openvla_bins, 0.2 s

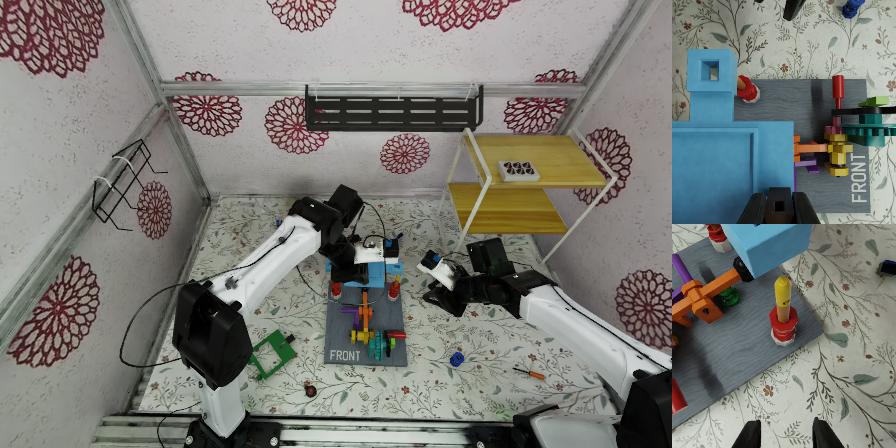R 233 169 769, -51 24 82, 57 -62 54, 33. L 62 120 720, 50 58 65, -5 76 -64, 14. Camera 833, -1 -65 -76

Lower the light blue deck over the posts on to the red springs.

128 128 128 128 128 128 89 131 130 130 128 128 128 0
